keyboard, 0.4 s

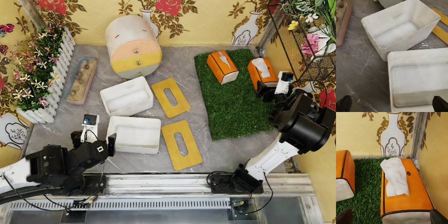R 468 727 525, -5 23 97, 100 1 5, 94. L -229 681 259, 12 61 78, 99 0 -16, 94. Camera 846, 2 89 46, 100 -2 0

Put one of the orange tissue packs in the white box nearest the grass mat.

R> d8 w5 e1 L> d4 f1 s10 k1
